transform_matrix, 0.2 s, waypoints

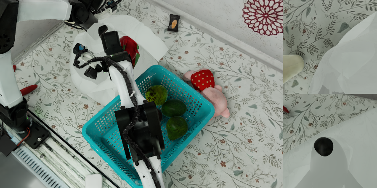R 289 257 41, -18 70 -69, 96 26 1, 49. L 445 351 65, 46 19 -87, -12 -96 -27, 3. Camera 7 -204 795, 38 30 -88, 62 -79 0
right matrix: -0.189 0.965 -0.183 0.289 0.659 0.262 0.705 0.257 0.728 0.013 -0.685 0.041; gripper: 0.049
left matrix: 0.881 -0.122 0.458 0.445 -0.229 -0.955 0.187 0.351 0.415 -0.269 -0.869 0.065; gripper: 0.003

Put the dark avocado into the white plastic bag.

right matrix: -0.187 0.965 -0.184 0.288 0.663 0.262 0.701 0.256 0.725 0.009 -0.689 0.042; gripper: 0.032
left matrix: 0.880 -0.122 0.459 0.445 -0.229 -0.955 0.186 0.351 0.415 -0.269 -0.869 0.065; gripper: 0.000
